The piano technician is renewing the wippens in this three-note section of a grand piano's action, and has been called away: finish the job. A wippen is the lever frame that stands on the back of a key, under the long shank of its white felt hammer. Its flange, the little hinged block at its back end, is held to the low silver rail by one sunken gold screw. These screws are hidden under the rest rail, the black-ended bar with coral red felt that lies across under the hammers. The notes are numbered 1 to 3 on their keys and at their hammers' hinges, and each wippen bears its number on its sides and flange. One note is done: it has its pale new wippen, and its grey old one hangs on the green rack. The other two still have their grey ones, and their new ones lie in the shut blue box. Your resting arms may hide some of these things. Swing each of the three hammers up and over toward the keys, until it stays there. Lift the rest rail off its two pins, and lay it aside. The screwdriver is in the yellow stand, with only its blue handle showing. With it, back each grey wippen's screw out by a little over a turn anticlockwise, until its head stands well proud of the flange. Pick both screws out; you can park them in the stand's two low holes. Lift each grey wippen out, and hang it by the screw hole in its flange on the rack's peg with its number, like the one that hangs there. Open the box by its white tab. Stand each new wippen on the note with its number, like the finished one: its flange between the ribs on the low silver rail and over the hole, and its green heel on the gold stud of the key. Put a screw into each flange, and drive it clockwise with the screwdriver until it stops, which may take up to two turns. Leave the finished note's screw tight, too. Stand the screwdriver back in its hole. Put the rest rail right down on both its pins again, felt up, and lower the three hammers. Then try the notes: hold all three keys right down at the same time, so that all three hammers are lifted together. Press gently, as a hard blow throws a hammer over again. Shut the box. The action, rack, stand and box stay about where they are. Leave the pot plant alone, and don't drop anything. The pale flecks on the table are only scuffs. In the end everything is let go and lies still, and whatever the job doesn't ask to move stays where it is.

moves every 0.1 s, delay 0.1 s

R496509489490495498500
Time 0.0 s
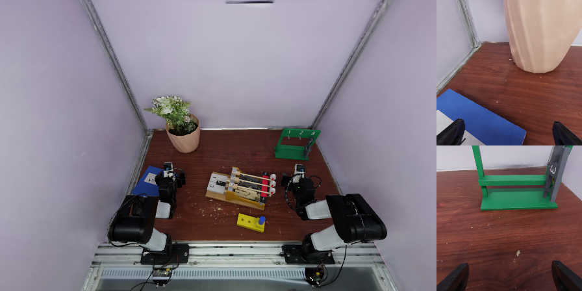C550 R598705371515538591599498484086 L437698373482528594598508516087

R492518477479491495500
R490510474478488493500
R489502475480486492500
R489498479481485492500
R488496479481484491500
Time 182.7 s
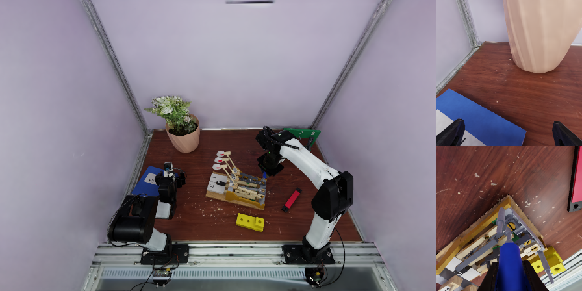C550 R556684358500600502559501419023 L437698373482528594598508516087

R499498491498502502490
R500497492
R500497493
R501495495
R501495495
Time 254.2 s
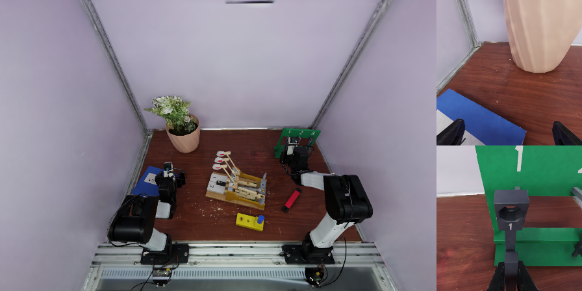C550 R594693403508541591600500491010 L437698373482528594598508516087

R505507502
R504506501
R502503500
hold
hold
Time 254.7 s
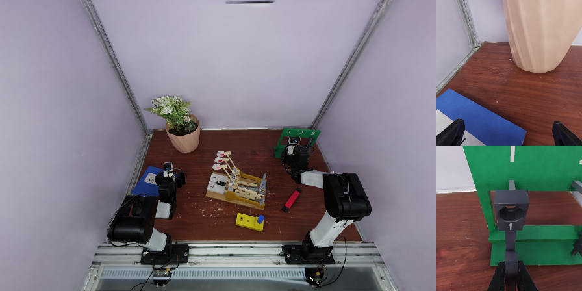C550 R596695403510543590599499490010 L437698373482528594598508516087

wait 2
R500500502
R500500503
R500500504
R501501504
R501502504
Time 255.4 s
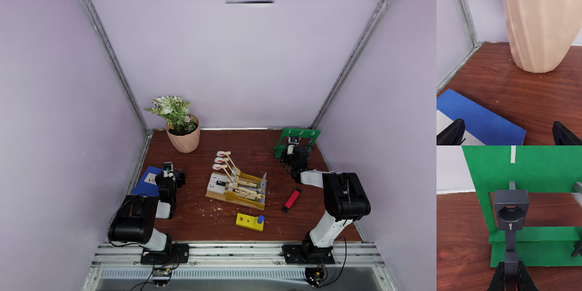C550 R596695404510543590599499490010 L437698373482528594598508516087

R502502504
R501502503
R500500502
hold
hold
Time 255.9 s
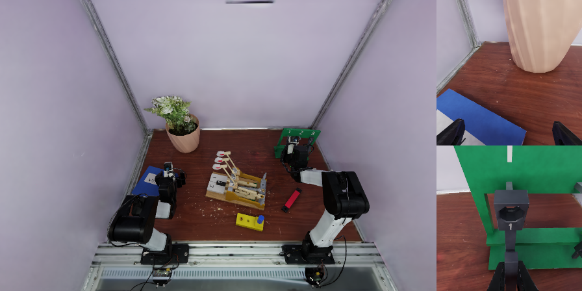C550 R596696405510544589599499489010 L437698373482528594598508516087

hold
R499500502
R499500503
R500500503
R500500503
R500500502
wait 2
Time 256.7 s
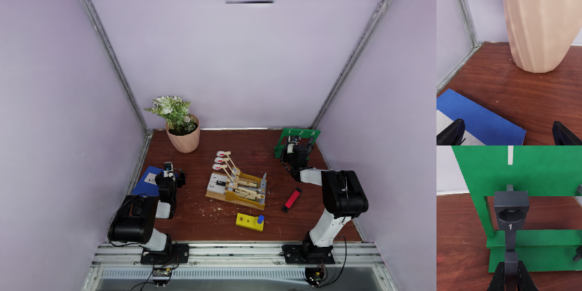C550 R596696406510544589599499489010 L437698373482528594598508516087

hold
R500501504
R500502508
R501503510
R501503510
R501502506
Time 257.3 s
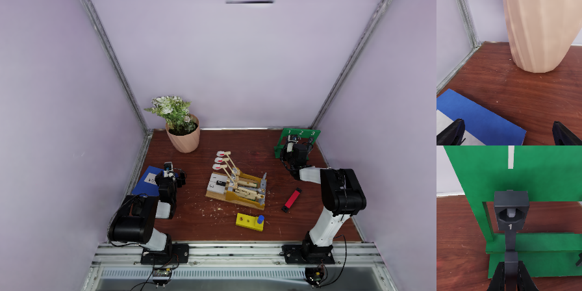C550 R597696409510543590599500489010 L437698373482528594598508516087

R500502503
hold
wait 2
R500501499500499500519
R500501499500499500519
R500501499500500500516
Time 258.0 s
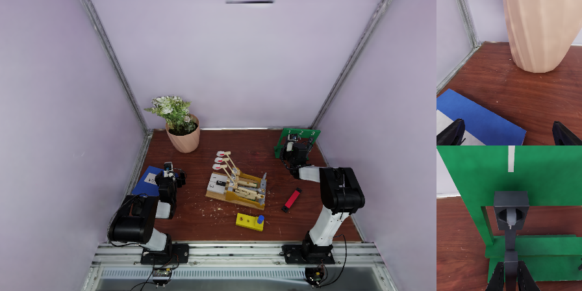C550 R597696410510543590599500489019 L437698373482528594598508516087

hold
R498501499
hold
R495501480496499500500
R492502461492499501500
R485504439484499506500
R477500428480499511500
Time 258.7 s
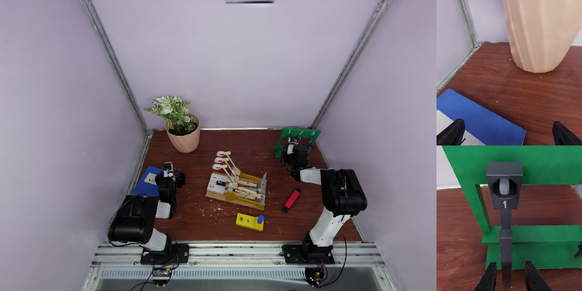C550 R597699404510548587599500489027 L437698373482528594598508516087

R472499430477500516500
R472509431473502518500
R472519431468504518500
R471522428465506518500
R471515429465508516500
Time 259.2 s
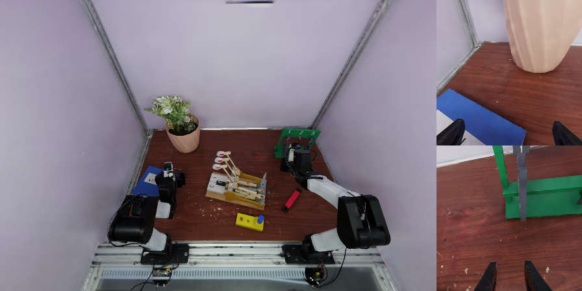C550 R587696382500567574598514487027 L437698373482528594598508516087

R472505432467511515500
R472500433466514512496
R472501431464516510500
R471501430461518506492
R471502430459520503494
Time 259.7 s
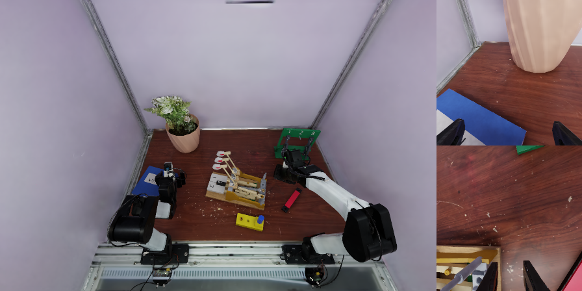C550 R574696363492588546593523472023 L437698373482528594598508516087

R466504436458523499500
R462504441459526495500
R468507457468523493500
R478509470476520492500
R495509479484515493500
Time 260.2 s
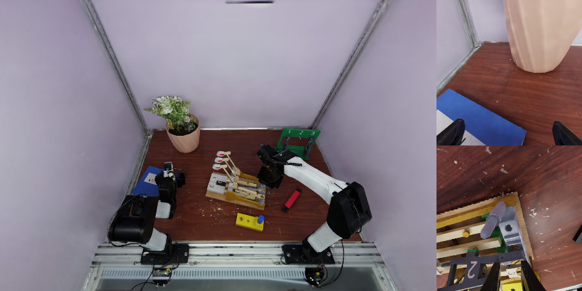C550 R554697351496599510585509447019 L437698373482528594598508516087

R503507484489510494500
R506502485493505495500
R506499486494503496500
R506498486495502496500
R506498486495501496500
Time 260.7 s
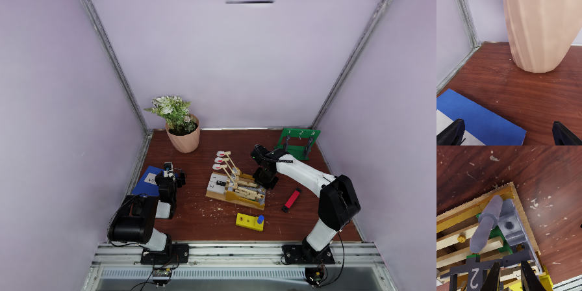C550 R552700350499600504579503439019 L437698373482528594598508516087

R506498486495501496500
R506498486495500496500
R506498488495500496500
R506498491496500497500
R505498494497500498500
